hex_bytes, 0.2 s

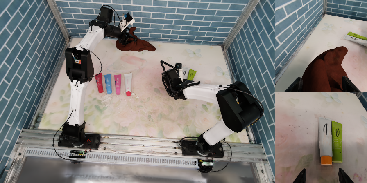R 252 750 512, 38 61 70, 93 -28 -25, 48. L -12 629 745, 87 44 24, 28 -2 -96, 58. Camera 830, 2 86 51, 100 -2 0

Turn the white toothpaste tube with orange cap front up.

79B8538947477DD74C7B9800800800800800800A96
